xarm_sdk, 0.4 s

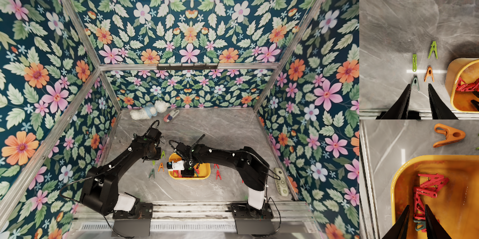R 184 42 55, -9 26 -96, 100 3 -9, 29. L 261 216 104, 19 1 -98, 1 -100 0, 32. Camera -109 54 904, 63 1 -77, 0 -100 -1
right.set_servo_cartesian([183.5, 41.7, 55.5, -174.8, -15.3, 90.4])
right.set_gripper_position(269)
left.set_servo_cartesian([260.6, 216.1, 104.4, -179.8, -10.8, 0.5])
left.set_gripper_position(293)

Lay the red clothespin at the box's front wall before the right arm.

right.set_servo_cartesian([183.0, 43.1, 50.2, -174.1, -14.6, 90.4])
right.set_gripper_position(256)
left.set_servo_cartesian([260.8, 215.9, 104.7, -179.8, -10.8, 0.5])
left.set_gripper_position(291)
